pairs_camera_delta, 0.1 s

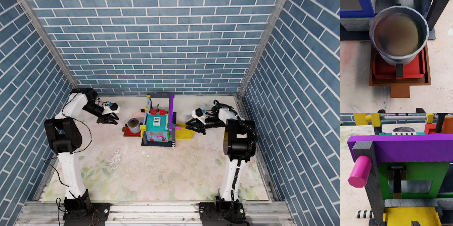R 98 67 886, -96 13 25, 5 -78 62, 24. L -306 43 930, 69 49 54, -5 78 -63, 29. Camera 875, -2 -63 -78

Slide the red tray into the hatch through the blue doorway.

R: position x=+0 y=+0 z=+0 rotation rx=+0.0 ry=-0.1 rz=+0.1 grip=-1 | L: position x=+15 y=+10 z=+11 rotation rx=-0.2 ry=+2.9 rz=-2.3 grip=-1
